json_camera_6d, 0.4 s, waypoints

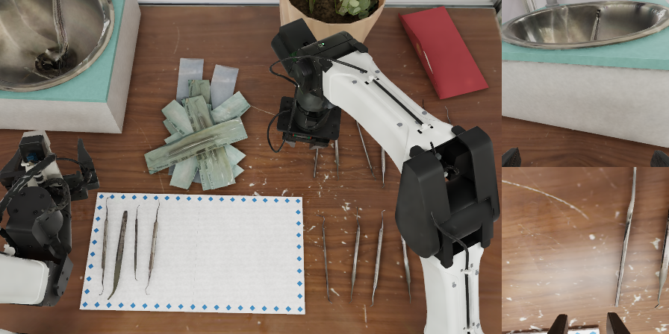R 94 -46 879, -4 41 91, 99 16 -3, 30. L -340 -28 828, -23 -79 56, 97 -15 18, 92. Camera 850, 1 -40 -92
{"right": {"position": [0.094, -0.046, 0.879], "rotation": [0.161, -0.897, 0.412, 0.986, 0.163, -0.031], "gripper": 0.030}, "left": {"position": [-0.340, -0.028, 0.828], "rotation": [0.063, -0.589, -0.806, 0.971, -0.150, 0.185], "gripper": 0.092}}

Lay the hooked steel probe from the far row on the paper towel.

{"right": {"position": [0.127, -0.062, 0.904], "rotation": [0.146, -0.901, 0.408, 0.989, 0.139, -0.048], "gripper": 0.033}, "left": {"position": [-0.340, -0.028, 0.828], "rotation": [0.062, -0.589, -0.806, 0.971, -0.150, 0.185], "gripper": 0.092}}
